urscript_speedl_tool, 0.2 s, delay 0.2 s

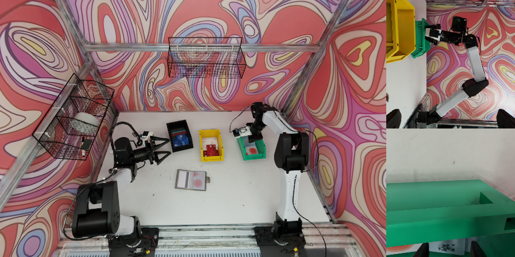R 321 825 612, -7 99 14, -11 -15 98, 41. L -115 666 444, 93 4 35, 4 -100 3, 90. Camera 878, 0 77 64, 100 0 0

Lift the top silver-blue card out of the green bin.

speedl(in_tool([-0.002, -0.001, 0.003, 0.00, 0.01, 0.01]), a=5) # right
rq_move(137) # right
speedl(in_tool([0.000, 0.000, 0.000, 0.00, 0.00, 0.00]), a=5) # left
rq_move(0) # left
